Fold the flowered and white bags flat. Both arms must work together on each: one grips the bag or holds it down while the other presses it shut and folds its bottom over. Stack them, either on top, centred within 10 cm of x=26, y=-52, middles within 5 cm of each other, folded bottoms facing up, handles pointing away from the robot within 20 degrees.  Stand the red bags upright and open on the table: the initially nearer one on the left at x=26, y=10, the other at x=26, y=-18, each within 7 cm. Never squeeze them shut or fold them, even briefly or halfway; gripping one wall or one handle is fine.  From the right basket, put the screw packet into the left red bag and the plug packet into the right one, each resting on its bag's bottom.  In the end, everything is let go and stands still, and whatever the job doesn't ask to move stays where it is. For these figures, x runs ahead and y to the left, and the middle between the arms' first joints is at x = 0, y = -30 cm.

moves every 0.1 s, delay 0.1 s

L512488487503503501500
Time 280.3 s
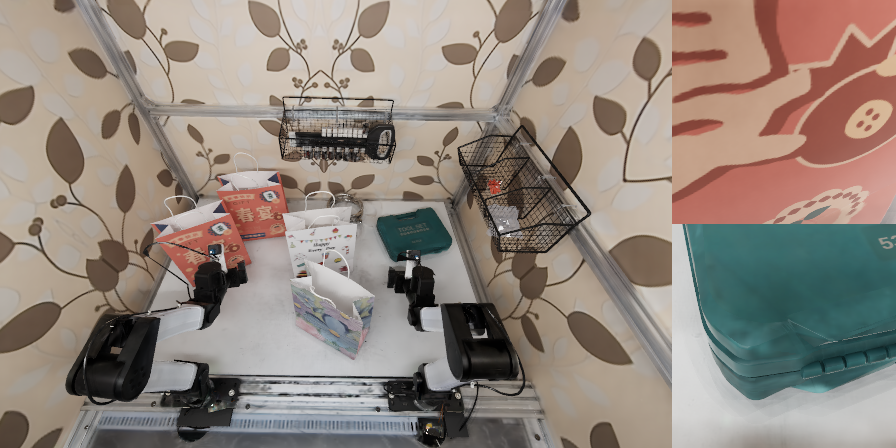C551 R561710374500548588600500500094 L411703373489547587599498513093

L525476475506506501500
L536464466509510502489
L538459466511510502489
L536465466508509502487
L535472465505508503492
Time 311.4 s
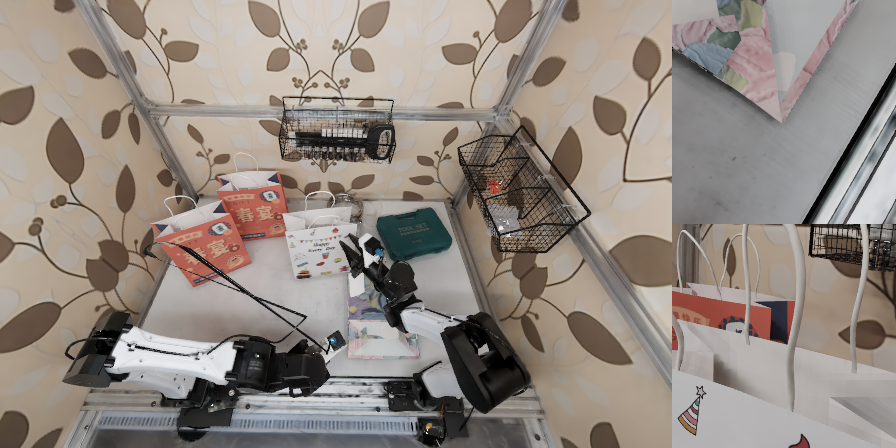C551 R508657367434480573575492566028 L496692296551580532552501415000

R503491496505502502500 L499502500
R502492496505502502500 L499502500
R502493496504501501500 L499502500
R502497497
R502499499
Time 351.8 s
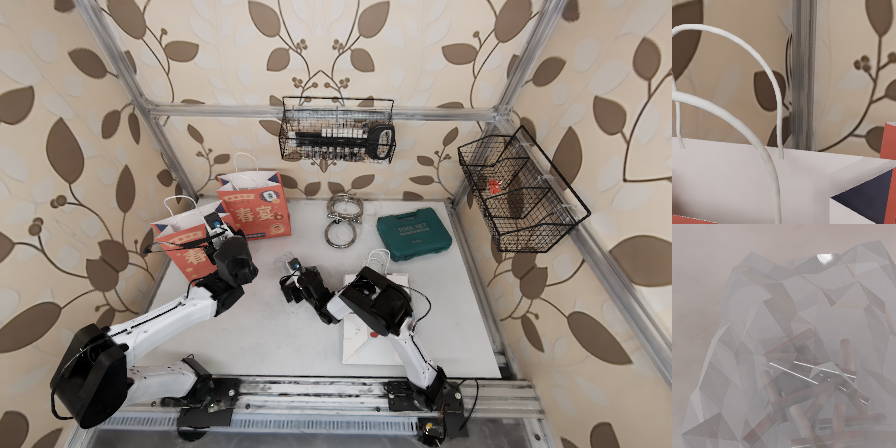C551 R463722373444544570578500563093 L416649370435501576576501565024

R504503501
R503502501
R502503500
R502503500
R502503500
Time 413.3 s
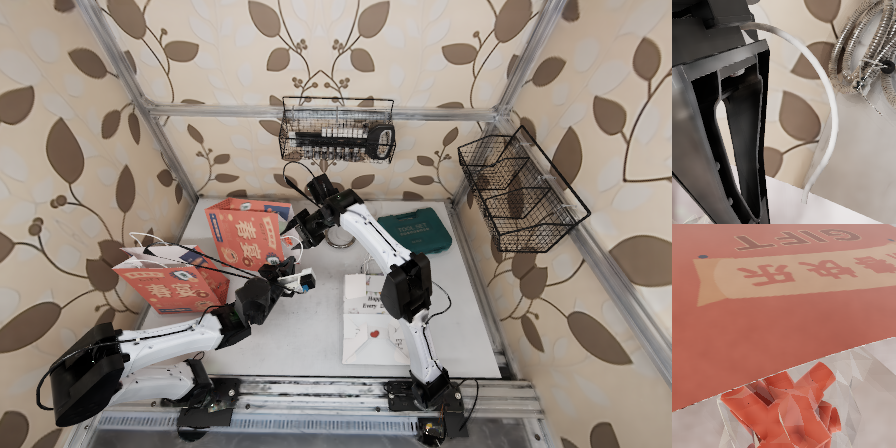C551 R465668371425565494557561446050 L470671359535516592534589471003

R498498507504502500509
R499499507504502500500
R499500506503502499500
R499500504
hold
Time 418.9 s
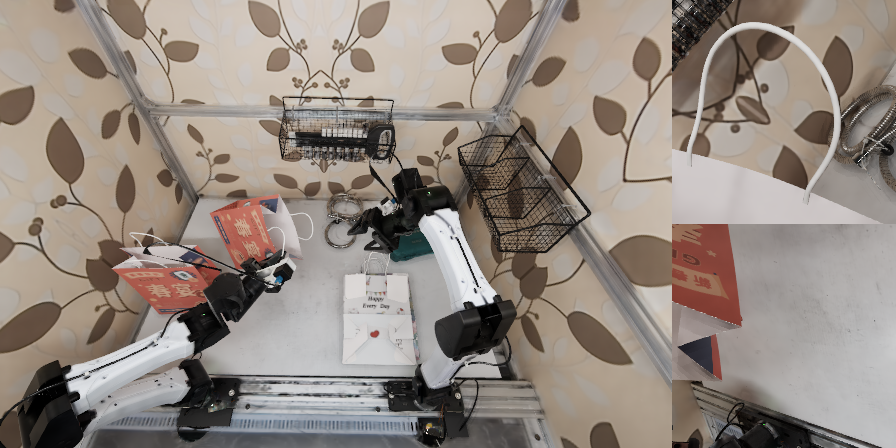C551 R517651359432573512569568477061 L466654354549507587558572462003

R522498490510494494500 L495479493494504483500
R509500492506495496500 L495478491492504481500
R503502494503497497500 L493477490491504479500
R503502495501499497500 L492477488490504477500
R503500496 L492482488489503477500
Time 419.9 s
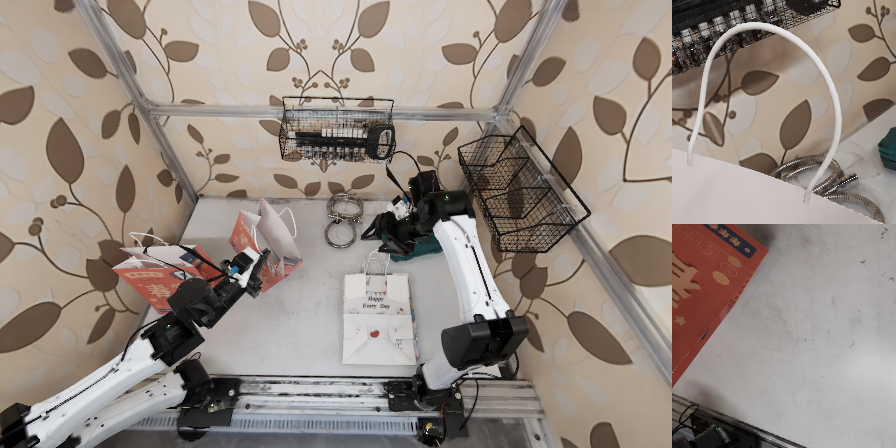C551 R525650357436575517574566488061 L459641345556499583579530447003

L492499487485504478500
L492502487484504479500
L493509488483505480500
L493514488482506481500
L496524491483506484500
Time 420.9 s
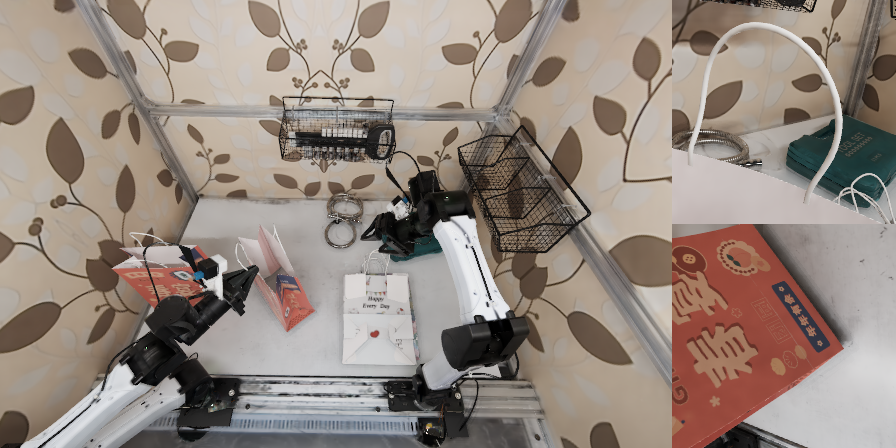C551 R524650357437575517575565488061 L453648337561500579578485439003

L501500500498501497500
hold
L500499501499500498525
L501499501499500498525
L501499501499500498516
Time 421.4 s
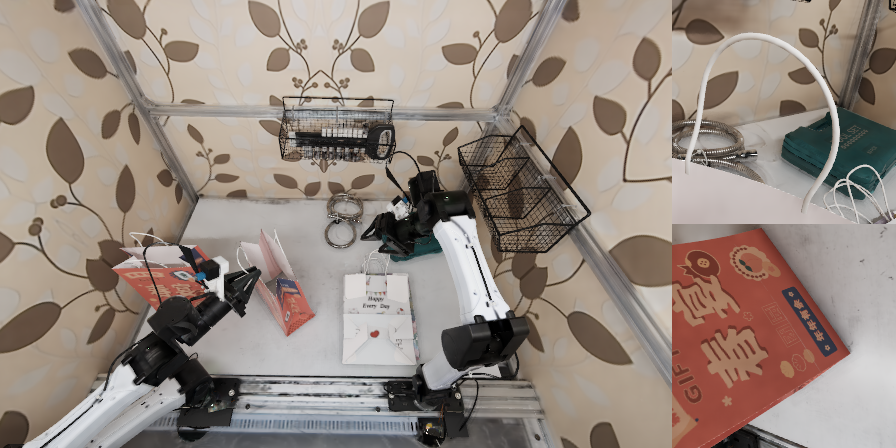C551 R524650357437575517575565488061 L454649337562500578577483439019

hold
L501502501
L500503501
L501503501
L501503501
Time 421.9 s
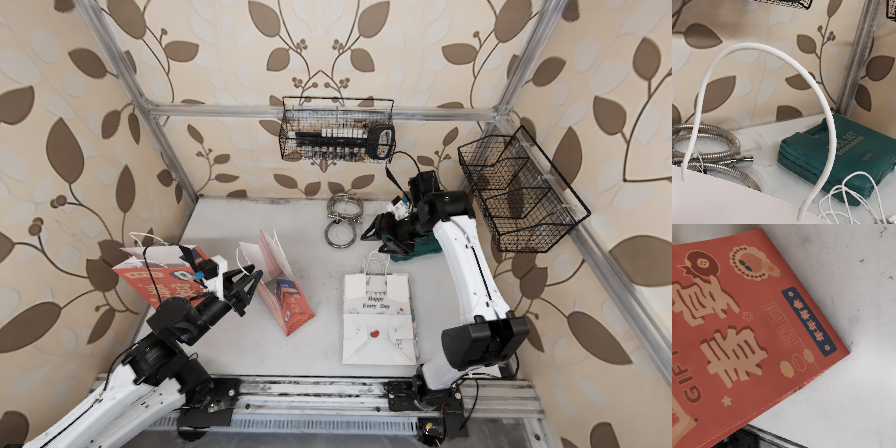C551 R524650357437576517575565488061 L454648337562499578577481439027

L495503493
L488502484
L484502478
L485506479
L488511484497500503500
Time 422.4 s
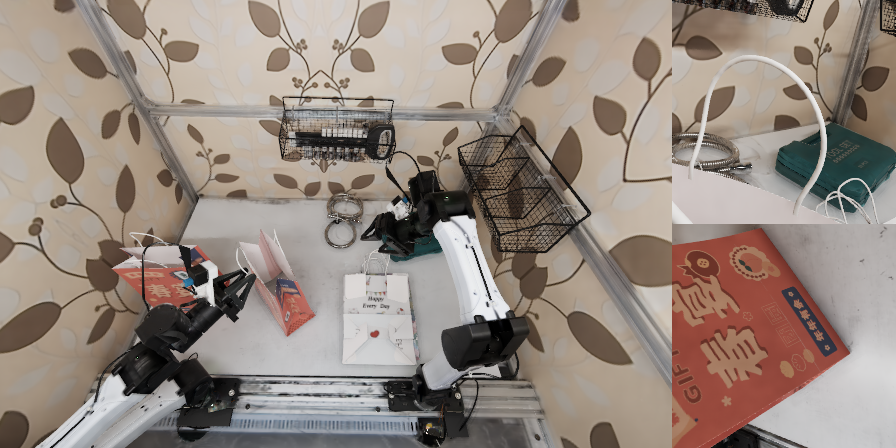C551 R524650357437576517575565488061 L450646332562495578577481439027

L492511490496500504500
L493508491497500503500
L494506491498500503500
L493502489
L492499489
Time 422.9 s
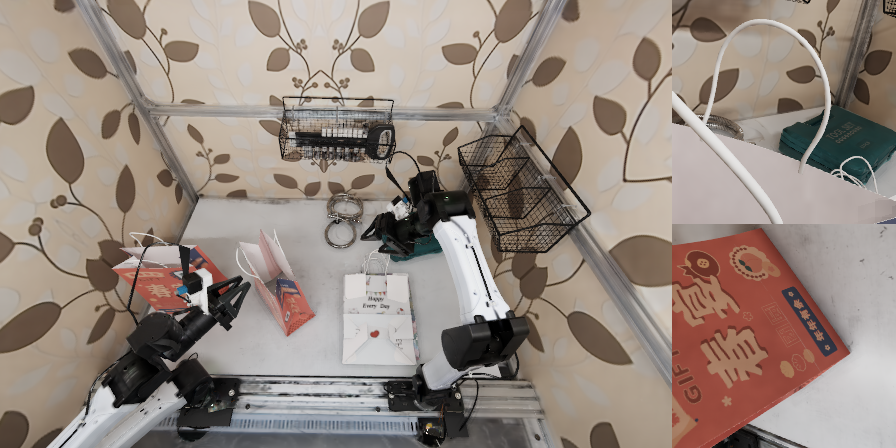C551 R524650357437576517575565488061 L447649329562499579577481439027

L492499489
L492498489
L493498491
L493499495
L494499497
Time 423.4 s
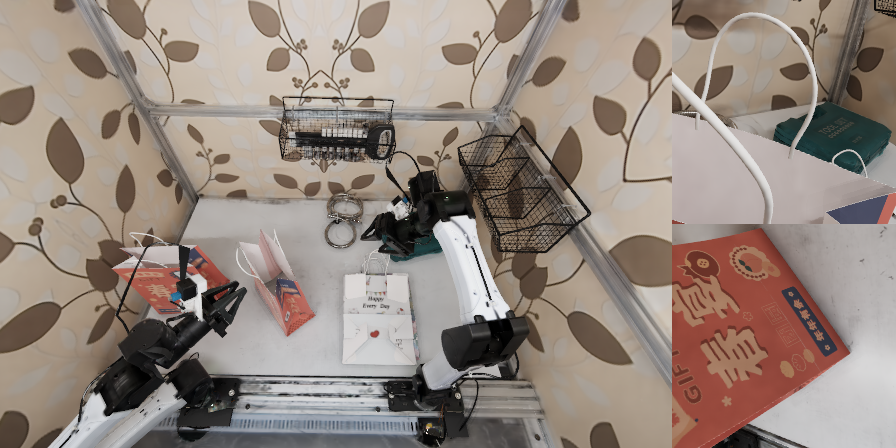C551 R524650357437576517575565488061 L446649326563499578576481438027

L495498498
L495497498
L495496498
L496496498
L497498499
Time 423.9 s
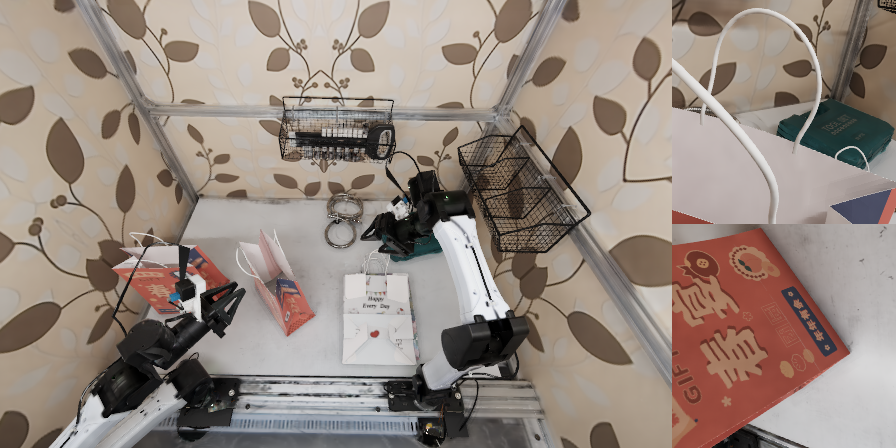C551 R524650357437576517575565488061 L445649325563500578577481438027

hold
hold
hold
hold
hold
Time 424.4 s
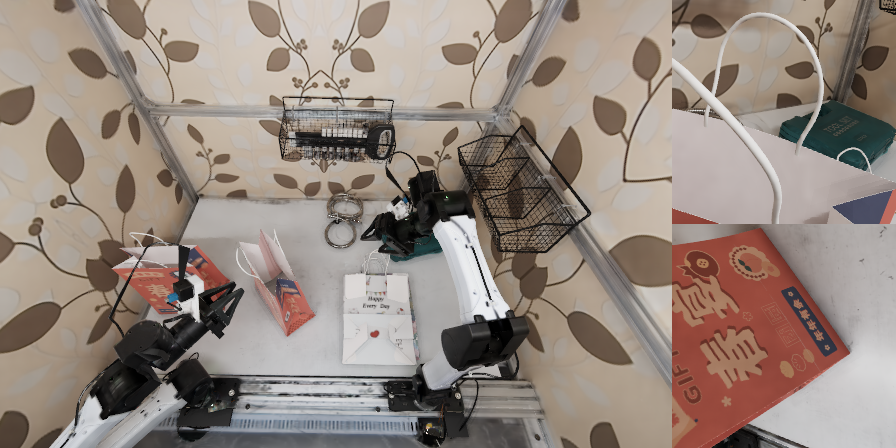C551 R524650357437576517575565488061 L445649325562500578577482439027

hold
hold
hold
hold
hold
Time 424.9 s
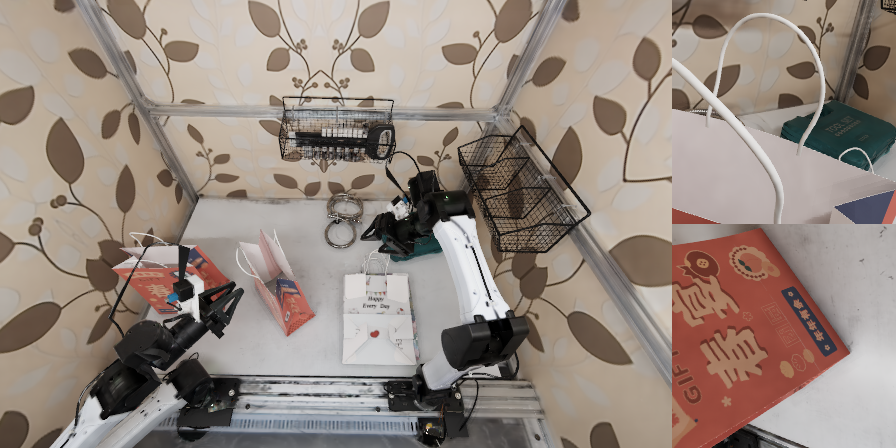C551 R524650357437576517575565488061 L445649325562500578577482439027

hold
hold
hold
hold
hold
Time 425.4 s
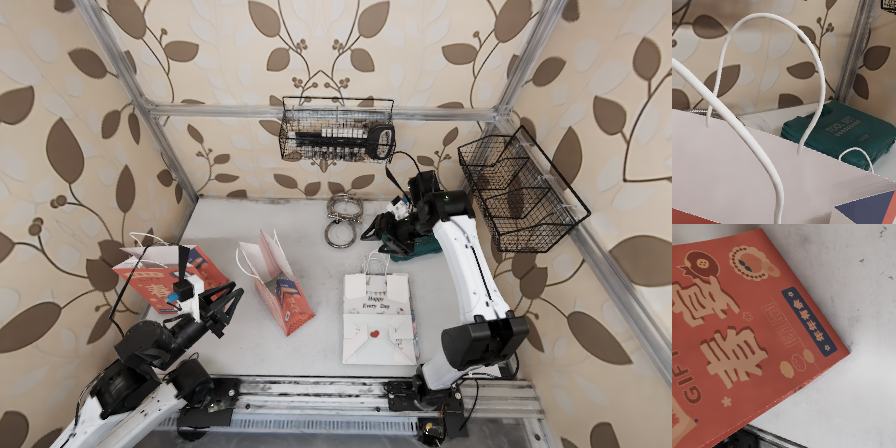C551 R524650357437576517575565488061 L445649325562500578577482439027

done
